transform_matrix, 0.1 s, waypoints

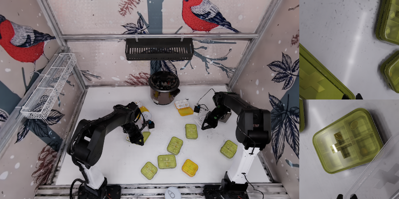R 328 -259 67, -17 41 -89, 81 -45 -37, 7. L 233 107 69, -26 -42 -87, -87 -28 40, 6. Camera -133 59 872, 65 0 -76, 0 -100 -1
right matrix: 0.556 0.813 -0.172 0.328 0.790 -0.454 0.412 -0.259 0.257 -0.365 -0.895 0.067; gripper: 0.007
left matrix: 0.410 -0.874 -0.259 0.233 -0.864 -0.282 -0.418 0.107 0.292 0.395 -0.871 0.069; gripper: 0.006

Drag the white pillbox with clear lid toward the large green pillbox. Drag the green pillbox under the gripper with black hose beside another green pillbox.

right matrix: 0.770 0.631 -0.088 0.320 0.508 -0.524 0.684 -0.247 0.385 -0.571 -0.725 0.089; gripper: 0.002
left matrix: 0.558 -0.756 -0.342 0.222 -0.711 -0.222 -0.668 0.037 0.428 0.616 -0.661 0.099; gripper: 0.002
